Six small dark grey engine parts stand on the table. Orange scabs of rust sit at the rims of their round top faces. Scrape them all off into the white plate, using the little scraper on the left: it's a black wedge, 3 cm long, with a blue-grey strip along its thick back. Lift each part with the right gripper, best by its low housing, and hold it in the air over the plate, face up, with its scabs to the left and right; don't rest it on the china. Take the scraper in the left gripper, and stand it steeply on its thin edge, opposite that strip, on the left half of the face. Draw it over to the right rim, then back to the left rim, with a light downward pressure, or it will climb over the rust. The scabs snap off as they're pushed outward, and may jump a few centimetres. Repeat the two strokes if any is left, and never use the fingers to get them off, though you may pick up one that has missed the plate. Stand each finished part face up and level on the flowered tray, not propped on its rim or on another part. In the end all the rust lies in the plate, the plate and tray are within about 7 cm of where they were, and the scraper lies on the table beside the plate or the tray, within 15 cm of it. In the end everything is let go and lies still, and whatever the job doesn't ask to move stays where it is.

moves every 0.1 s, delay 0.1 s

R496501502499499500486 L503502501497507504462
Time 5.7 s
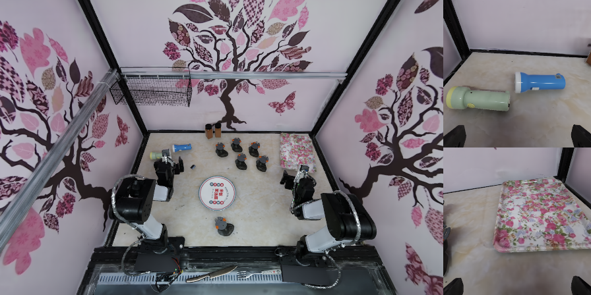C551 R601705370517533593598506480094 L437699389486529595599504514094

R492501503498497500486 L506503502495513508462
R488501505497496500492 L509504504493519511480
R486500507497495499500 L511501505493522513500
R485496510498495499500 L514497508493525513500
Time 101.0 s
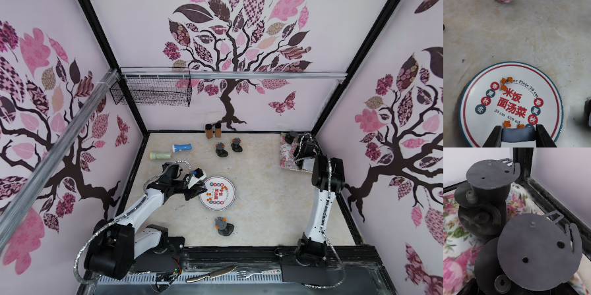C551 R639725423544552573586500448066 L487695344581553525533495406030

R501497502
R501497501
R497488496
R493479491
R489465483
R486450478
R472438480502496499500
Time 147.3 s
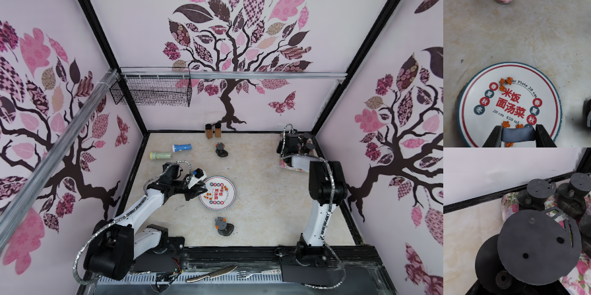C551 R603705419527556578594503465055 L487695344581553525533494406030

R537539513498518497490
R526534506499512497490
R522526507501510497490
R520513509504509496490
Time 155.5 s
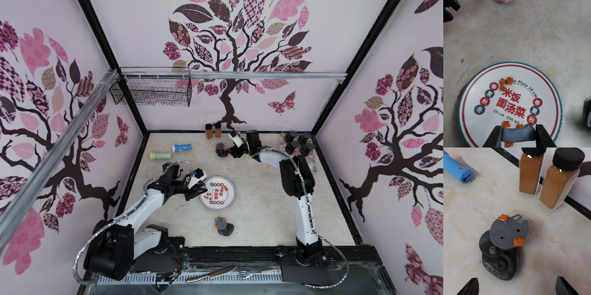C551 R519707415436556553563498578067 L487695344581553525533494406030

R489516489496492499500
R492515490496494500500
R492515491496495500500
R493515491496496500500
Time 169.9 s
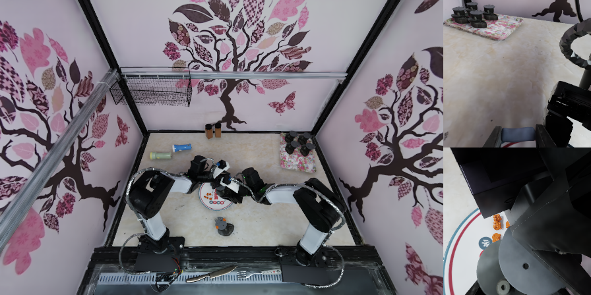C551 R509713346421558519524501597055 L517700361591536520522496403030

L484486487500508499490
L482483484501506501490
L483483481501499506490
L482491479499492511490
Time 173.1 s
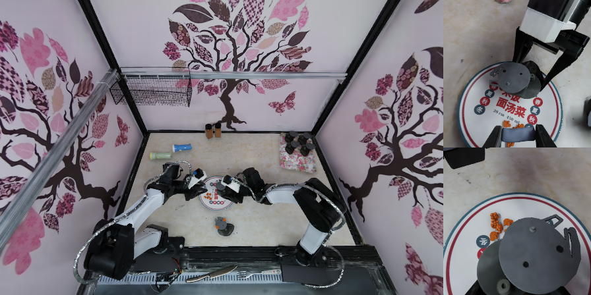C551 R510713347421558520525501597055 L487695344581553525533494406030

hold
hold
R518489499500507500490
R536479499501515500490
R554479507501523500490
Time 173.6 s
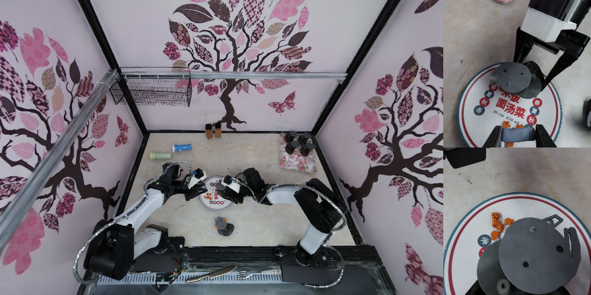C551 R511712345421558521526502596055 L487695344581553525532494406030

R562484522502528500490
R569497534500533498490
R575506537499535497490
R578506537499536498490
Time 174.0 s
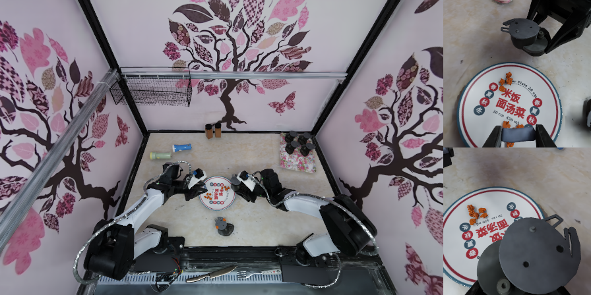C551 R529705350428556541550501586055 L487695344581553525532494406030

R579502537500536498490
R578500537501536498490
R578498537502536498490
R579500536502536498490
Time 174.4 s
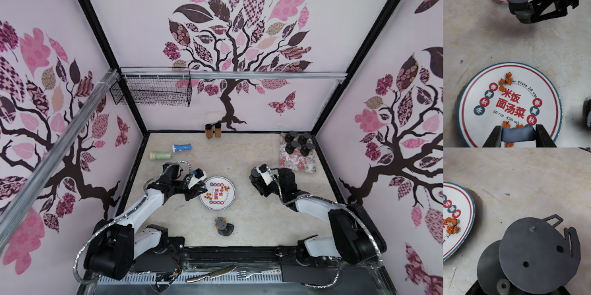C551 R553706361448557563578501563055 L487695344581553525532494406030

R581500536502536499490
R581498537503537499490
R581497538503537498490
R582494541503537498490
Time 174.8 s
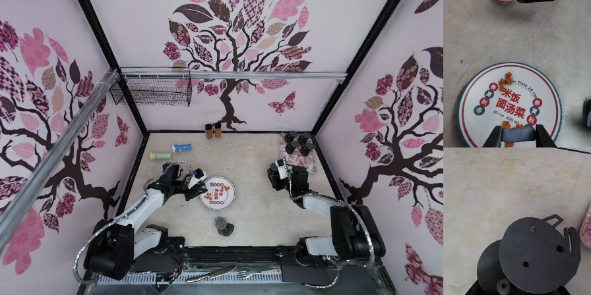C551 R577708369473559576595502532055 L487695344581553525532494406030

R584488545505537497490
R586485546507538497490
R587486544506538496490
R586490541506538496490
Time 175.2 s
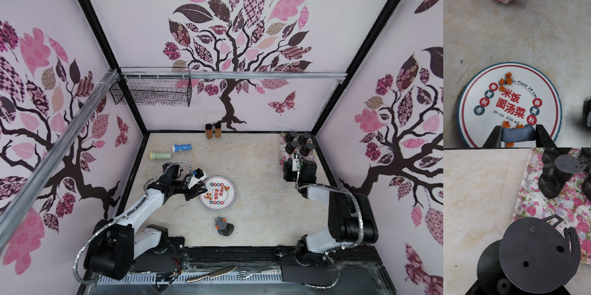C551 R600708380500560580600502498055 L487695344581553525532494406030

R587491539505538496490
R577501534504534496490
R568510531504529496490
R549519523503521496490
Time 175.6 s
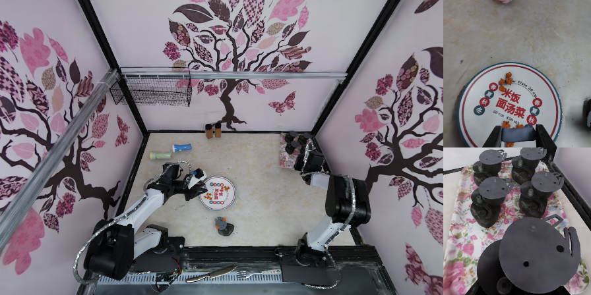C551 R622708392525559577595502467055 L487695344581553525532494406030

R535524518503514496490
R525518514504510496490
R522510515505507495490
R521499515506507495490
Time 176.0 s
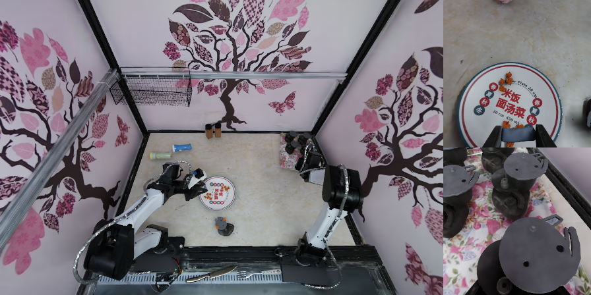C551 R628719396531562572591501459055 L487695344581553525532494406030

R520494514507507494490
R519491511507506495490
R517492508506506495490
R517494506504506495490
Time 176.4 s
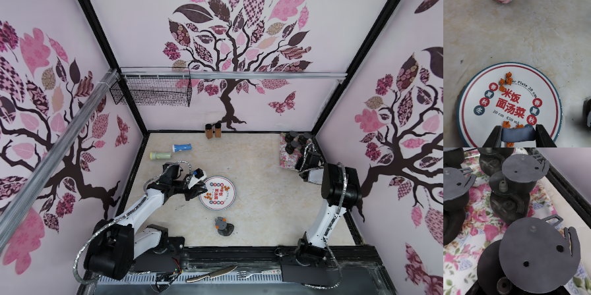C551 R629720398532560573591502458055 L487695344581553525532494406030

R516495506504506495490
R515495505503506495490
R515495505503506496490
R514495504503505496490
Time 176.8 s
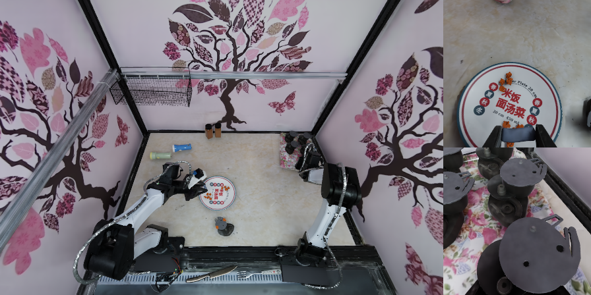C551 R630720398534559574590502457055 L487695344581553525532494406030

R511495503502504497490
R506497502501503498490
R502499501
hold
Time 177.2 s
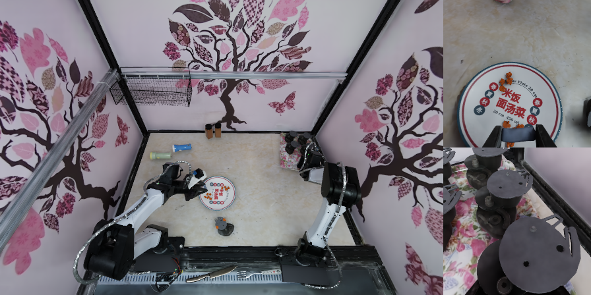C551 R634718399539556573588500453055 L487695344581553525533494406030

R498502499
R497502499
R498502499
R499502499
R499502499
R499502499
R499502499
R499502499
R499502499
R499502499
R499502499
R499502499
R499502499
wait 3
R500504500
R500506500
R500507501
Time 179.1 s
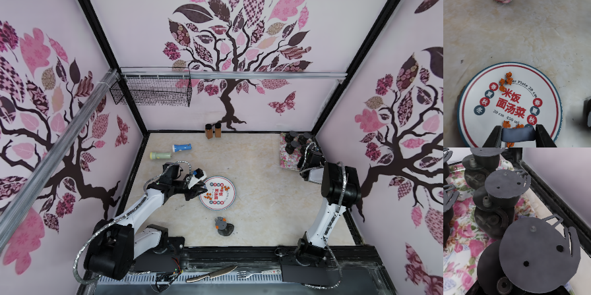C551 R634719399539556573588499453055 L487695344581553525533494406030

R499507502
R500505503
R500502504503499499490
R501501504504499499490
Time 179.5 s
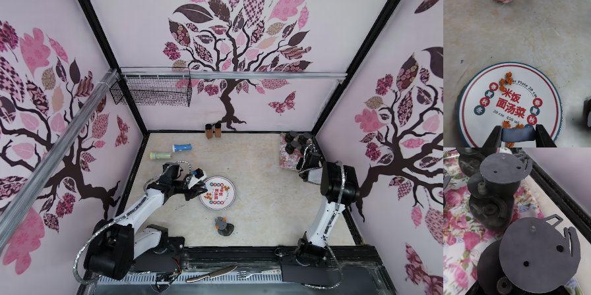C551 R633723399539559571588499453055 L487695344581553525533494406030

R501501504504499499490
R500503503503499499490
R499505502
R499508501
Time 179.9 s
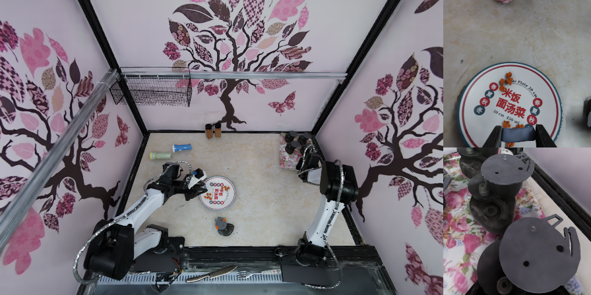C551 R634724400539557572588500453055 L487695344581553525533494406030

R499509499
R498509498
R498509497
R498509496
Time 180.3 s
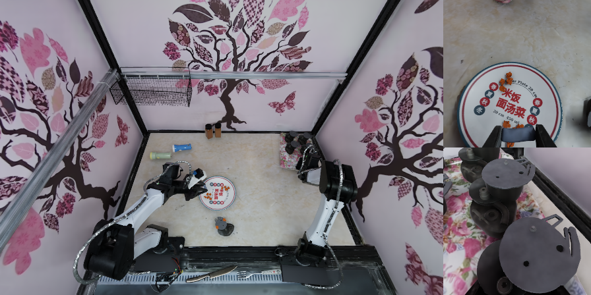C551 R634724401539555574588500453055 L487695344581553525533494406030

R498509496
R498509496
R498509496
R498509495
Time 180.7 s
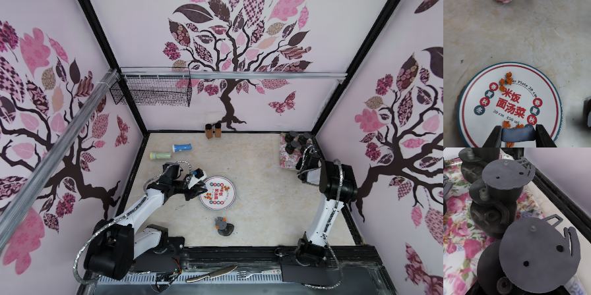C551 R634724401539554574588500453055 L487695344581553525533494406030

R498508495
R498508495
R498508495
R498508495
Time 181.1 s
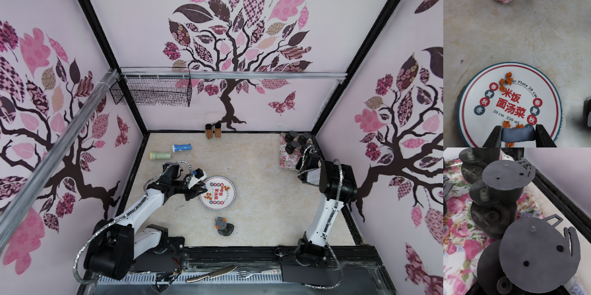C551 R634724401539554575588500453055 L487695344581553525533494406030

R498508495
R498508495
R498508495497500501490
R499508495497500501490
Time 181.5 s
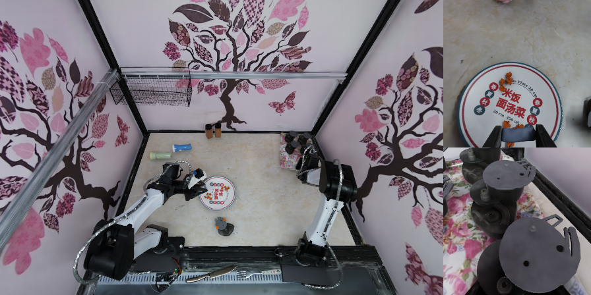C551 R634724401539553575588500453055 L487695344581553525533494406030

R499508495497500501490
R499508496497500501490
R498507496497500501490
R500500500500500500490
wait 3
R499500500500500500514
R500500500500500500513
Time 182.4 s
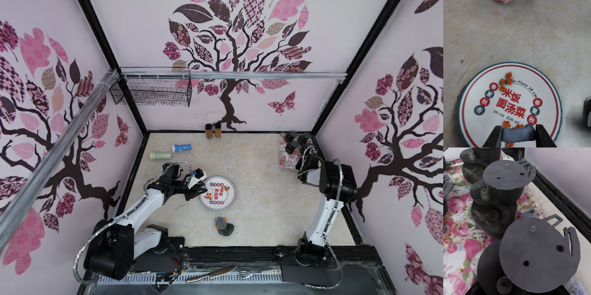C551 R634724401539553575588500453055 L487695344581553525533494406030

R500500500500500500512
R501497502
R501497502
R501497502
R498488496
R495479491
R491465482
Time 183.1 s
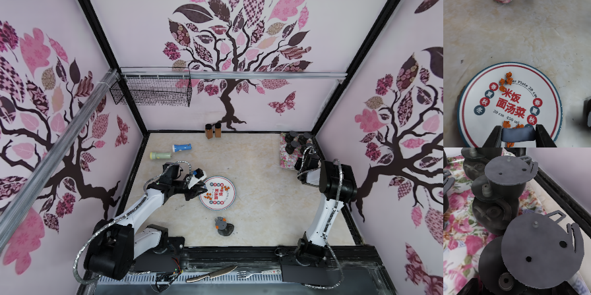C551 R633725400538554575589500454067 L487695344581553525533494406030

R489451477
R480440473504497499500
R471435471506492499500
R457452466505482499500
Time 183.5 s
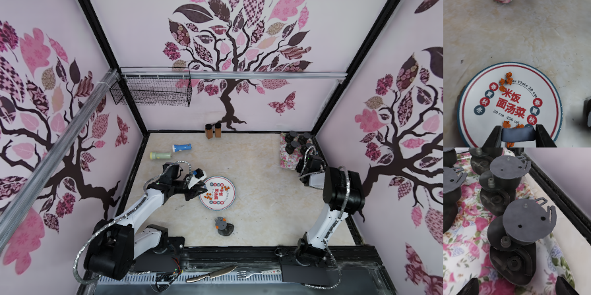C551 R630718392537558573589499455067 L487695344581553525533494406030

R447471464504474499500
R438486464503467499500
R433490466503463499500
R431484472505461498500
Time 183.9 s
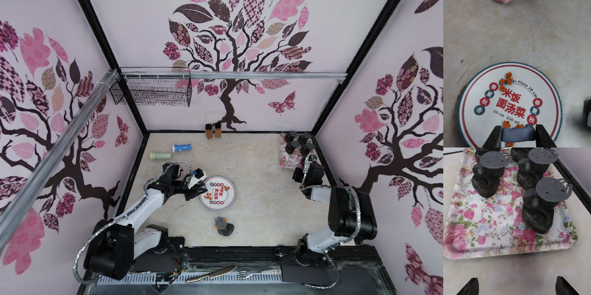C551 R614711375519559578597501476067 L487695344581553525533494406030

R429480477507460498500
R427481480507460498500
R426485479506460499500
R425488478505460499500
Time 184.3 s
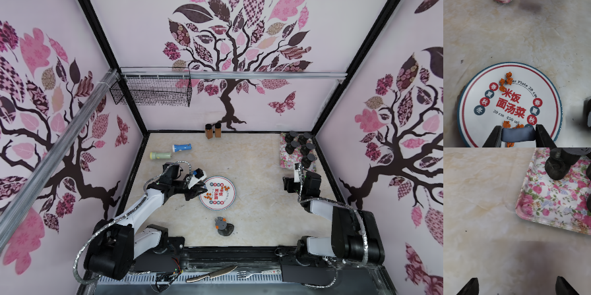C551 R593711365489559580599501513067 L487695344581553525533494406030

R424488476505461500500
R422489472505461500500
R420489468505462500500
R421489464505463501500
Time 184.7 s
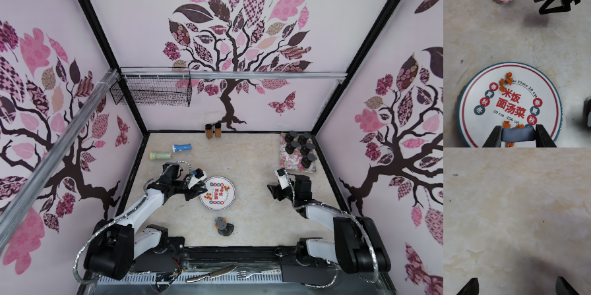C551 R570711356458560569586502550067 L487695344581553525533494406030

R422489462505464501500
R428489457505465502500
R432488452505465502500
R441489444505465503500
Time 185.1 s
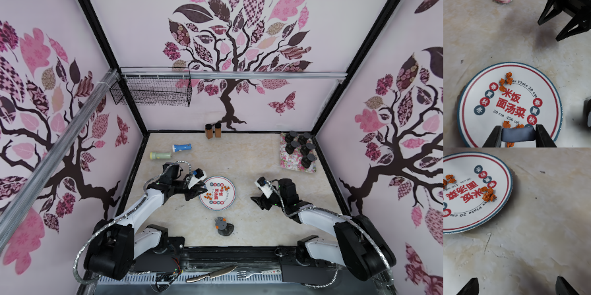C551 R545712342436560547561503580067 L487695344581553525533494406030

R448490438504465503500
R458489436504467503500
R464489436504468504500
R471489445504473504500
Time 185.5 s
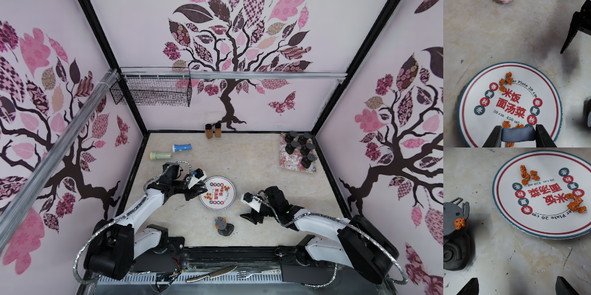C551 R530713322423561521528503596067 L487695344581553525533494406030

R477490453503477504500
R483489469503484504500
R487488479503489505500
R491487489503493505500
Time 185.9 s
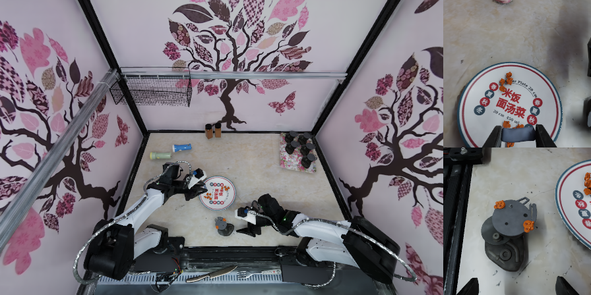C551 R524713308421561503507504600067 L487695344581553525533494406030

R493487494503495505500
R494486498504497505500
R493486499504497505500
R493486499504497506500
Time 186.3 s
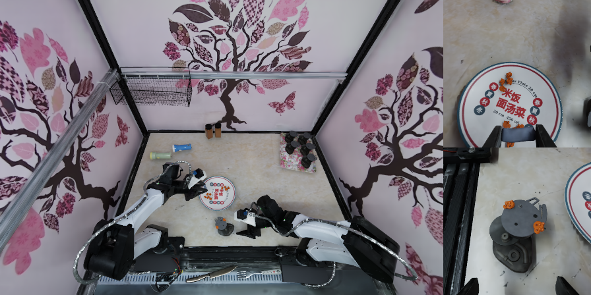C551 R524714306421561501505505600067 L487695344581553525533494406030

R494486500504497505500
R494487500504497505500
R495490500503498504500
R496493501502499503500
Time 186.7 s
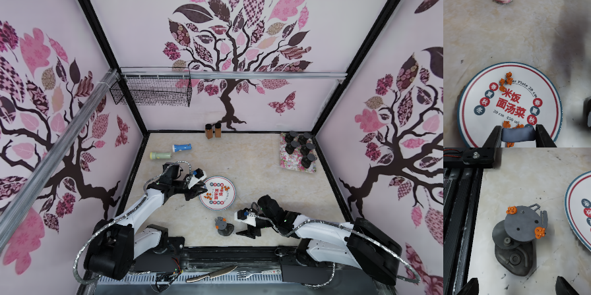C551 R523711305419559501503503600067 L487695344581553525533494406030

R497495501
R498496502
R498498502
R499499501
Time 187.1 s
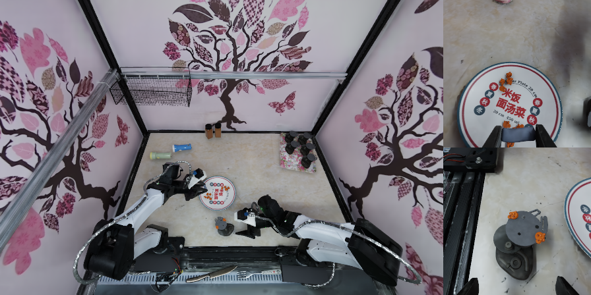C551 R522710305418558501502501600067 L487695344581553525533494406030

hold
hold
hold
R491513500499500499513
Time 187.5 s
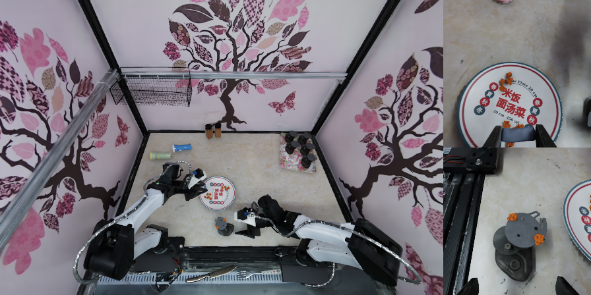C551 R522710306418557501502501600067 L487695344581553525533494406030

R483522499499500499513
R482524499500500500508
R484520504
R484510508503504504500
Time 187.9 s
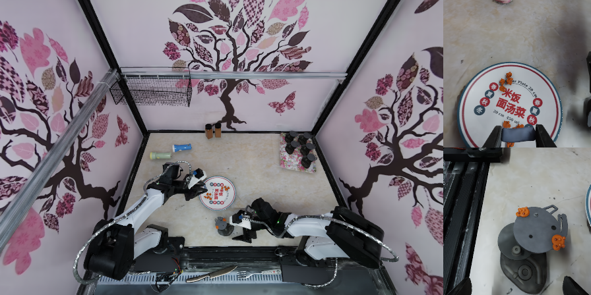C551 R518717303420560496498504600079 L487695344581553525533494406030

R486512507502504503500
R490511506501504502500
R491508506502504502500
R493506506502503501500
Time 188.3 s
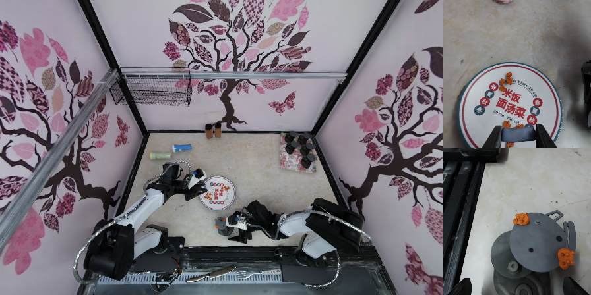C551 R514722304419558497498502600080 L487695344581553525533494406030

R494507505501503501500
R494507505500503500500
R494507505500503500500
R493507505501503500500
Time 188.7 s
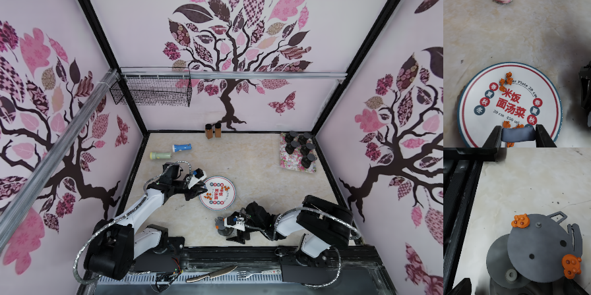C551 R512724304418558498498502600080 L487695344581553525533494406030

R494504506501503500500
R496503506501503500500
R497500506500503500500
R499501505500503500500
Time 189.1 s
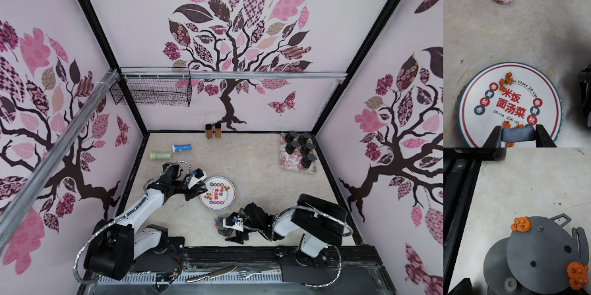C551 R511725304418557498498501600080 L487695344581553525533495406030

R499502504500503499500
R500503504499503499500
R500503503
R500502502
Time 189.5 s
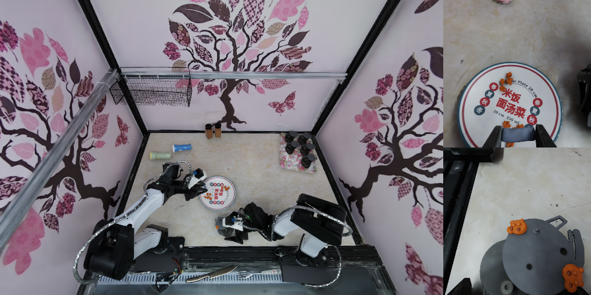C551 R511725305418558499500501600080 L487695344581553525533495406030

R500500502
hold
hold
hold
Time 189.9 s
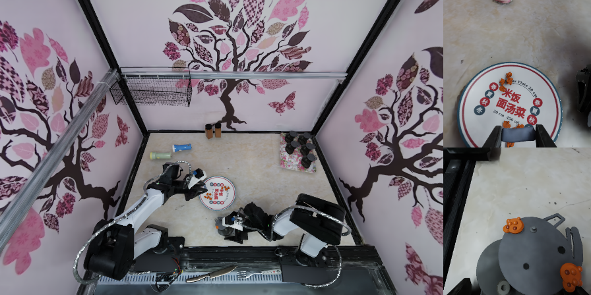C551 R511725305418558500501502600080 L487695344581553525533495406030

R500500500501500500460
R500500500501500500460
R500500500500500500460
R500500500500500500460
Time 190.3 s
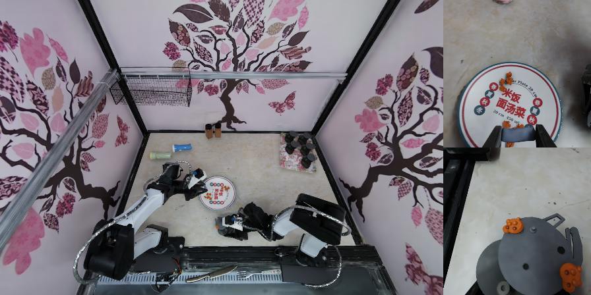C551 R511725305418558500501501600055 L487695344581553525533495406030

R500500500500500500460
R500500500500500500460
R502482500
R504464500
